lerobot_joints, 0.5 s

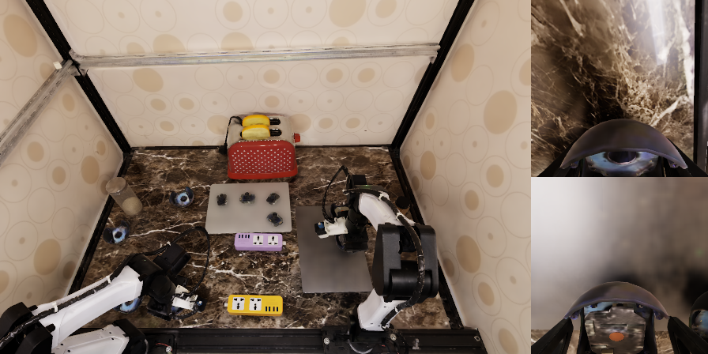R joints -4 95 61 -56 0 -93, 278 -329 51, 0 0 -100, 100 -3 0, 86. L joints -38 68 30 -52 0 73, 123 218 21, -1 1 -100, -94 33 1, 72. Camera -110 -72 903, 61 0 -79, -4 -100 -3
{"right_j1.pos": -3.9, "right_j2.pos": 94.9, "right_j3.pos": 60.6, "right_j4.pos": -56.0, "right_j5.pos": -0.2, "right_j6.pos": -93.4, "right_grip.pos": 93, "left_j1.pos": -38.4, "left_j2.pos": 68.3, "left_j3.pos": 30.4, "left_j4.pos": -52.1, "left_j5.pos": -0.2, "left_j6.pos": 73.2, "left_grip.pos": 78}

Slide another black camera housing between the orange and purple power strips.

{"right_j1.pos": -8.3, "right_j2.pos": 87.0, "right_j3.pos": 64.2, "right_j4.pos": -62.5, "right_j5.pos": -17.8, "right_j6.pos": -89.1, "right_grip.pos": 94, "left_j1.pos": -42.5, "left_j2.pos": 76.2, "left_j3.pos": 35.9, "left_j4.pos": -49.7, "left_j5.pos": -0.1, "left_j6.pos": 69.2, "left_grip.pos": 71}
